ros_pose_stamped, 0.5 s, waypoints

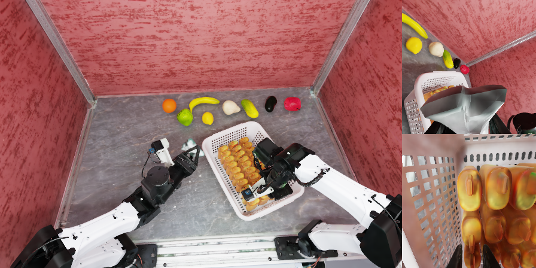R 167 -192 104, -1 3 -100, 94 35 0, 18. L 276 62 224, 82 -57 -9, -21 -44 87, 41. Camera -107 44 890, 56 -1 -83, -5 -100 -2
right_pose: {position: {x: 0.1667, y: -0.1921, z: 0.1043}, orientation: {x: -0.569, y: -0.822, z: -0.010, w: 0.010}}
right_gripper: {position: 0.0181}
left_pose: {position: {x: 0.2760, y: 0.0618, z: 0.2236}, orientation: {x: 0.718, y: 0.170, z: 0.451, w: 0.503}}
left_gripper: {position: 0.0407}

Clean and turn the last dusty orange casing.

right_pose: {position: {x: 0.1674, y: -0.1951, z: 0.0936}, orientation: {x: -0.569, y: -0.822, z: -0.001, w: 0.004}}
right_gripper: {position: 0.0187}
left_pose: {position: {x: 0.2757, y: 0.0616, z: 0.2237}, orientation: {x: 0.718, y: 0.169, z: 0.451, w: 0.503}}
left_gripper: {position: 0.0300}
